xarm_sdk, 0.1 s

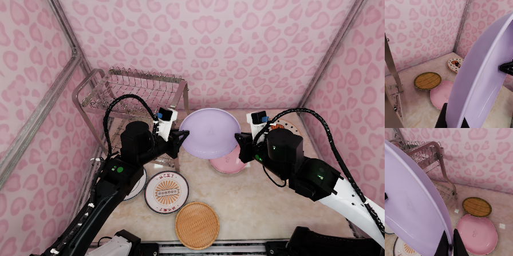R 275 -82 374, 82 46 -34, 43 -89 -16, 5. L 294 92 372, 64 -73 -23, -70 -68 22, 10. Camera -116 64 895, 64 0 -77, -1 -100 -1
right.set_servo_cartesian([275.1, -81.8, 374.2, -154.5, -67.6, 1.8])
right.set_gripper_position(47)
left.set_servo_cartesian([294.3, 91.9, 371.7, 136.6, -71.3, -3.9])
left.set_gripper_position(90)

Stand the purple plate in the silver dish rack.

right.set_servo_cartesian([275.1, -81.8, 374.5, -154.4, -67.7, 1.8])
right.set_gripper_position(0)
left.set_servo_cartesian([294.5, 92.3, 374.7, 134.9, -71.7, -2.0])
left.set_gripper_position(0)
